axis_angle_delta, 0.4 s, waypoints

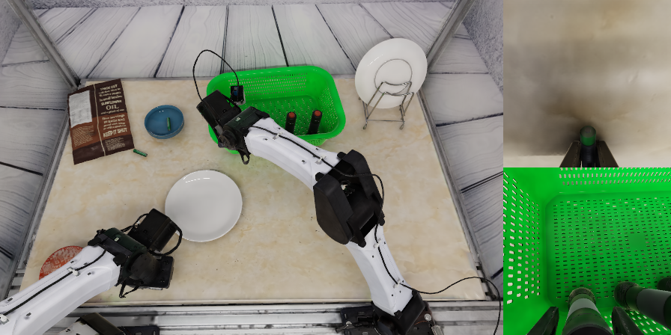R 485 -12 94, 62 -9 -78, -9 -99 4, 44. L 137 213 13, 1 0 -100, -15 -99 0, 9. Camera -24 -5 800, 49 -3 -87, -8 -100 -1

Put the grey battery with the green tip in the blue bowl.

right position: -4.1 0.5 10.0; rotation: 0.12 -0.95 0.27 1.3; gripper: 4.4
left position: 3.4 -1.4 7.6; rotation: -0.30 -0.39 0.87 8.4; gripper: 0.0
